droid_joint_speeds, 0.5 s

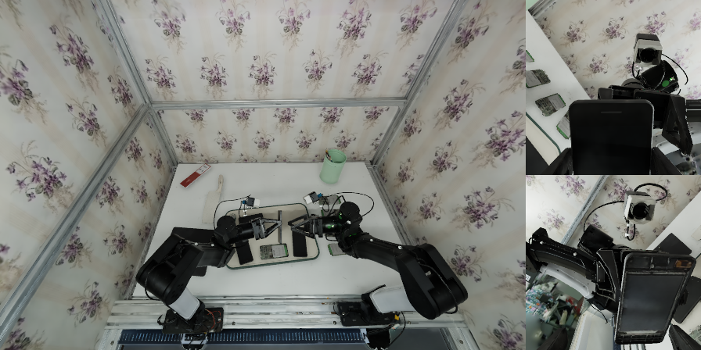R joints 19 82 29 53 -70 52, 235 -50 227, 0 100 0, 63 -1 -77, 76. L joints -31 93 28 71 47 -61, 260 3 206, 21 -98 6, -55 -6 84, 57. Camera -123 60 899, 67 -2 -75, -4 -100 -1

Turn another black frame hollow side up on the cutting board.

[0.00, 0.00, 0.00, -0.01, 0.00, 0.00, 0.16, 0.00, -0.01, 0.00, -0.02, -0.01, 0.01, 0.43]
